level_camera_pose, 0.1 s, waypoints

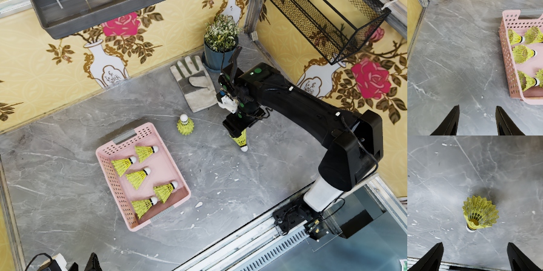R 132 650 263, 3 100 -8, 75 3 66, 76. L -283 581 -120, -35 67 65, 88 0 48, 44. Camera 754, 1 94 34, 100 -1 0
R533662316503600492575503566076 L429645220465567565588500548044

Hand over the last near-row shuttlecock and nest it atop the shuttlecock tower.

R535661313506599486575505565076 L429645220465567565588500548045
